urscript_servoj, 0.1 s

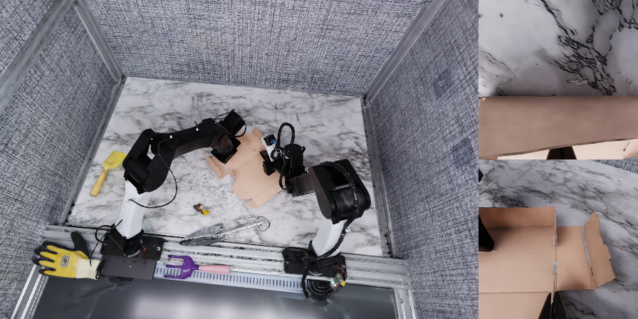R joints 19 108 34 44 -21 -10, 384 -111 39, 65 59 -47, 66 -75 -2, 1. L joints -37 127 92 -40 2 -89, 379 15 15, 21 -17 -96, 76 -59 27, 0. Camera -106 -50 915, 46 3 -89, 9 -100 2
servoj([0.3240, 1.8915, 0.5913, 0.7700, -0.3653, -0.1690]) # right
rq_move(252) # right
servoj([-0.6399, 2.2107, 1.6052, -0.6980, 0.0266, -1.5584]) # left
rq_move(255) # left

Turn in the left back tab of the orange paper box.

servoj([0.3521, 1.8155, 0.7130, 0.4151, -0.3079, -0.2133]) # right
rq_move(255) # right
servoj([-0.6413, 2.2507, 1.5901, -0.7345, 0.0228, -1.5629]) # left
